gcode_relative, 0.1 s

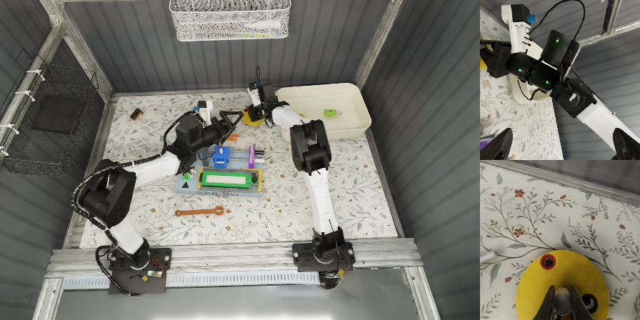R 595 -102 43, 62 32 -72, 41 -91 -6, 16. L 397 -29 227, 58 -80 -12, -21 -30 93, 92. Camera -182 -48 959, 50 1 -86, -3 -100 -3

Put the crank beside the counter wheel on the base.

T1 G91 G1 X-8.6 Y2.4 Z10.5 A5.7 B4.1 C-2.4 S0.0
T2 G91 G1 X0.0 Y-0.4 Z0.1 A0.0 B0.0 C0.0 S92.8
